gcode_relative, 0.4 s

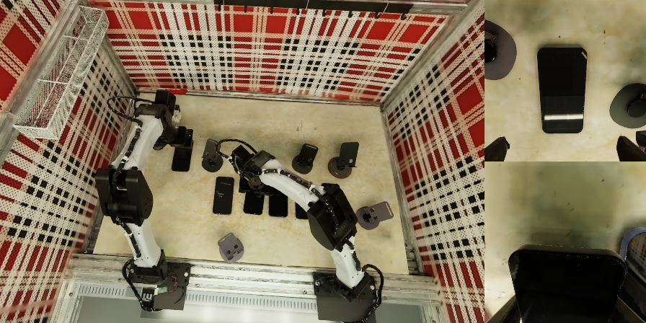R 307 -1 33, 6 -3 -100, -5 -100 3, 72. L 438 303 113, 18 -1 -98, 0 -100 1, 94. Camera 5 40 915, 42 2 -91, 6 -100 1

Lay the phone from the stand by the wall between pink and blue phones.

T1 G91 G1 X0.2 Y1.7 Z-11.3 A0.5 B0.6 C0.8 S46.5
